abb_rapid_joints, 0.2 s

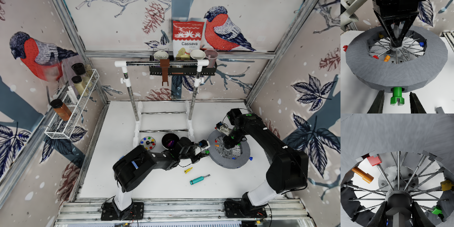R joints 9 95 79 -72 1 -27, 297 -261 131, 2 1 -100, 59 -81 1, 32. L joints -51 109 52 36 25 12, 263 -127 117, 21 -92 -34, -98 -21 -3, 32. Camera -93 87 894, 63 -2 -77, -1 -100 1
T_ROB_R: MoveAbsJ [9.1,95.2,78.8,-72.5,0.6,-27.3], vmax, fine, tool0;
T_ROB_R: g_MoveTo 32.1;
T_ROB_L: MoveAbsJ [-51.1,108.7,51.6,36.1,24.7,11.8], vmax, fine, tool0;
T_ROB_L: g_MoveTo 31.9;

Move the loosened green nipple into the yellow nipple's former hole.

T_ROB_R: g_MoveTo 0.0;
T_ROB_L: MoveAbsJ [-51.2,109.5,51.7,35.5,23.8,11.4], vmax, fine, tool0;
T_ROB_L: g_MoveTo 31.6;
